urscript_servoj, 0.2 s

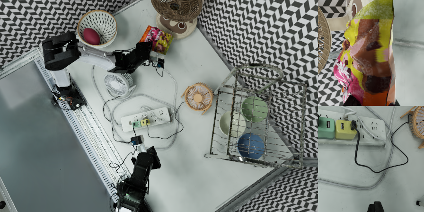R joints 37 44 39 -44 1 -39, 193 -163 162, 52 37 -77, 85 -34 41, 0. L joints -20 106 50 19 -41 64, 449 263 94, 78 41 -47, -41 -22 -88, 30. Camera 214 -183 1089, 11 17 -98, 84 -54 0
servoj([0.6383, 0.7718, 0.6886, -0.7757, 0.0161, -0.6773]) # right
rq_move(255) # right
servoj([-0.3419, 1.8417, 0.8675, 0.3236, -0.7181, 1.1218]) # left
rq_move(173) # left

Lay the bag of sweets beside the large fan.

servoj([-0.2075, 1.8494, 0.8425, 0.2653, -0.8218, 1.0108]) # left
rq_move(182) # left
